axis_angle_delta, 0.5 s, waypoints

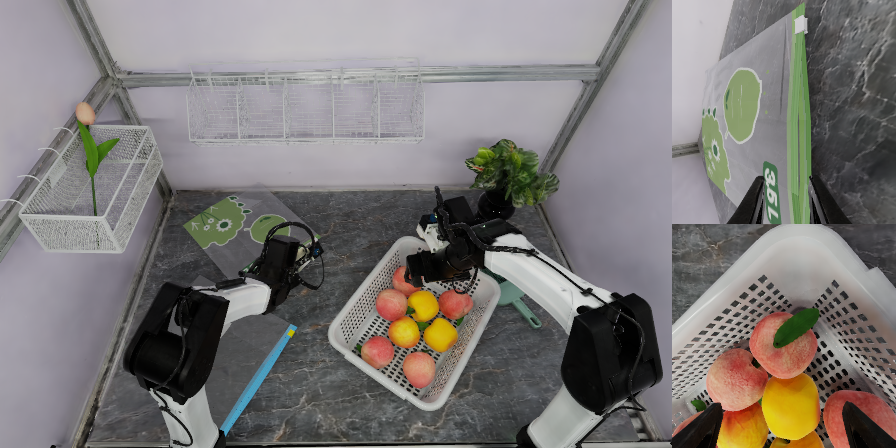R 359 -144 123, 27 28 -92, 25 -94 -21, 88. L 441 200 60, 75 11 -65, -54 -46 -70, 28. Camera -113 62 872, 64 -1 -77, -1 -100 0

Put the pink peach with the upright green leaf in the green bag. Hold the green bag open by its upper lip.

right position: 2.6 1.6 -5.5; rotation: 0.64 -0.03 0.77 3.1; gripper: 8.4
left position: 2.5 1.1 -2.8; rotation: 0.16 0.42 0.89 0.8; gripper: 2.8
